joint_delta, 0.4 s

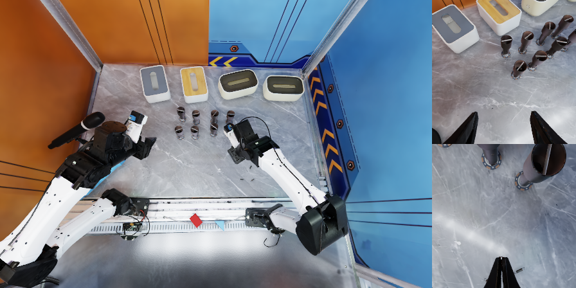R joints 33 84 58 -47 0 -7, 261 -140 102, 25 16 -95, 63 -78 4, 4. L joints -24 50 51 -46 -3 -3, 242 206 215, 66 -24 -71, -34 -94 1, 60. Camera 15 -35 849, 34 -2 -94, 9 -99 5

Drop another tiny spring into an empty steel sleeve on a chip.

R450463438864501557496 L500500500500500500501
